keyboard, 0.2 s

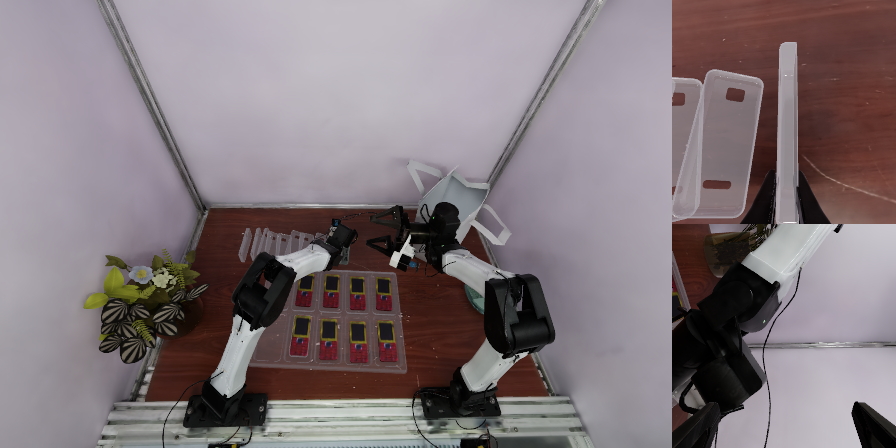R 120 612 496, -100 1 2, -1 -100 2, 94. L 19 857 599, 4 78 63, 100 1 -8, 12. Camera 903, 2 76 65, 100 -3 0

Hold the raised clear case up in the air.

R> x1 L> r14 i1 l1 x5
